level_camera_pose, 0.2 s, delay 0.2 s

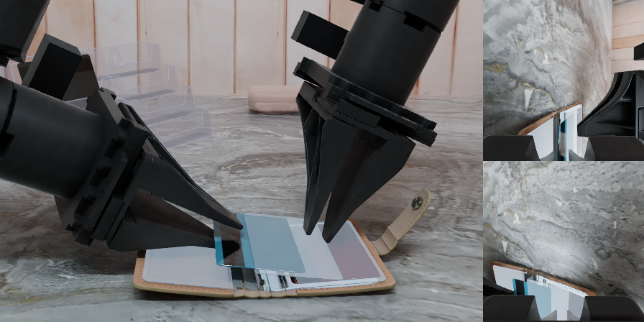R 56 165 404, -42 91 -4, 90 42 9, 12. L -14 165 388, 80 45 40, 48 -88 4, 13. Camera 187, 0 29 96, 100 0 0
R514541351458591496590542509012 L497541347580545540548412504013

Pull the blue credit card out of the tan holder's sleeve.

R514542350459591495591541509013 L496541346580546540548412504013
